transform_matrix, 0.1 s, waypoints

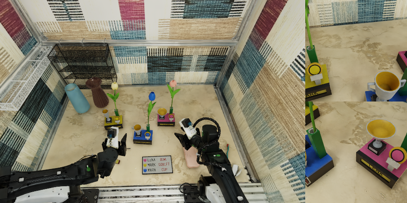R 255 -201 169, 70 56 -44, 63 -78 1, 45. L 233 93 195, 94 -21 -26, -21 -98 1, 46. Camera -116 -60 887, 62 -1 -78, -3 -100 -1
right matrix: 0.339 0.628 0.700 0.255 0.282 -0.778 0.562 -0.201 0.898 0.008 -0.441 0.169; gripper: 0.045
left matrix: 0.252 -0.213 0.944 0.233 -0.048 -0.977 -0.207 0.093 0.967 0.006 -0.256 0.195; gripper: 0.046

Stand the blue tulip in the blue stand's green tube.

right matrix: 0.358 0.612 0.706 0.257 0.281 -0.791 0.543 -0.204 0.891 0.004 -0.455 0.165; gripper: 0.047
left matrix: 0.322 -0.277 0.905 0.216 -0.106 -0.961 -0.256 0.131 0.941 -0.014 -0.338 0.179
